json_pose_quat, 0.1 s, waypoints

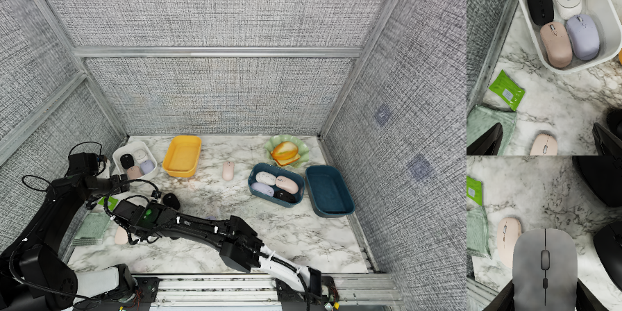R 190 265 87, 27 41 -87, 0 -90 -43, 55. L 317 406 146, 48 15 -87, 30 -95 0, 92. Camera -59 -53 797, 64 0 -77, 0 -100 0
{"right": {"position": [0.190, 0.265, 0.087], "rotation": [0.218, -0.967, 0.031, -0.131], "gripper": 0.055}, "left": {"position": [0.317, 0.406, 0.146], "rotation": [0.038, -0.955, -0.148, -0.255], "gripper": 0.092}}

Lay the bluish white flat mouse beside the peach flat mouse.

{"right": {"position": [0.196, 0.275, 0.059], "rotation": [0.204, -0.971, 0.029, -0.123], "gripper": 0.035}, "left": {"rotation": [0.040, -0.954, -0.150, -0.256]}}
